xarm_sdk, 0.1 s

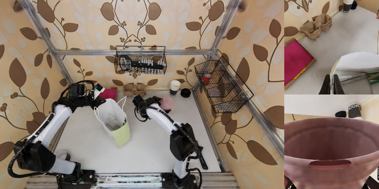R 376 -218 246, 59 -72 -37, 80 57 18, 90. L 381 177 266, 55 -57 -62, -71 -70 2, 4. Camera -122 -94 898, 67 3 -74, 4 -100 0
right.set_servo_cartesian([375.5, -217.8, 246.2, 154.1, 66.0, 101.4])
right.set_gripper_position(833)
left.set_servo_cartesian([380.8, 176.9, 265.5, 178.3, -51.7, -43.8])
left.set_gripper_position(35)

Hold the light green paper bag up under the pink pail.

right.set_servo_cartesian([388.9, -246.3, 178.1, 167.3, 68.9, 106.0])
right.set_gripper_position(786)
left.set_servo_cartesian([382.8, 175.9, 262.4, 178.8, -51.9, -44.5])
left.set_gripper_position(0)
